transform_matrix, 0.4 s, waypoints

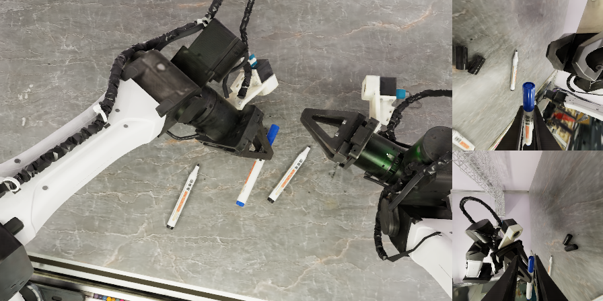R 388 -99 132, 36 92 -15, -3 -15 -99, 24. L 325 -35 122, -23 -73 -65, -11 -64 76, 13. Camera 233 9 748, 13 2 -99, 20 -98 1
right matrix: 0.933 -0.032 0.358 0.388 -0.359 -0.152 0.921 -0.099 0.025 -0.988 -0.153 0.132; gripper: 0.024
left matrix: 0.967 -0.112 -0.227 0.325 -0.245 -0.639 -0.729 -0.035 -0.063 0.761 -0.645 0.122; gripper: 0.013

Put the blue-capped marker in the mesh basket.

right matrix: 0.936 -0.091 0.340 0.380 -0.351 -0.330 0.876 -0.083 0.032 -0.939 -0.341 0.110
left matrix: 0.974 -0.224 0.045 0.348 -0.123 -0.679 -0.724 0.022 0.192 0.699 -0.688 0.174; gripper: 0.000
